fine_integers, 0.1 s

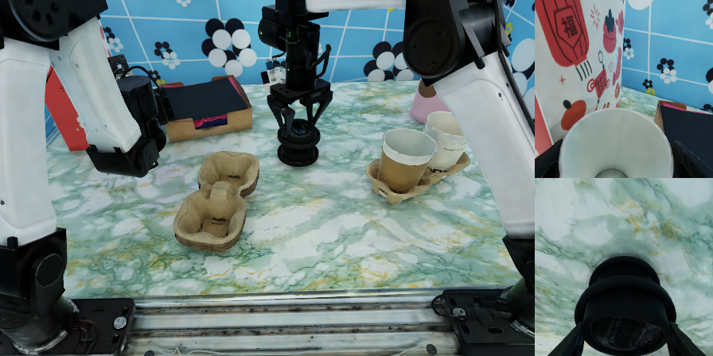R 382 -44 77, -1 -1 -100, 56 -83 0, 69. L 447 313 109, 89 45 -5, 45 -89 6, 90. Camera -183 27 427, 75 0 -66, -2 -100 -1
38232,-4351,7722,29986,9200,-258,6879,44693,31302,10852,-20201,-5412,-19552,8995

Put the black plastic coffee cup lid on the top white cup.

37753,-5964,14322,30132,9241,789,6386,43039,30704,9004,-21685,-5173,-17641,8872
